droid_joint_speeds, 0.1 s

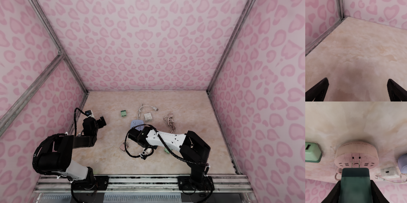R joints 61 103 73 -60 31 -90, 232 -66 83, 44 -25 -86, 48 88 -1, 39. L joints 2 90 24 39 -13 -11, 389 359 78, 86 26 -44, 33 -94 8, 93. Camera -114 -64 891, 64 1 -77, 0 -100 -1

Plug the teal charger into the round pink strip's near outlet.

[0.00, 0.00, 0.00, 0.00, 0.00, 0.00, 1.00, 0.00, 0.00, 0.00, 0.00, 0.00, 0.00, 0.00]
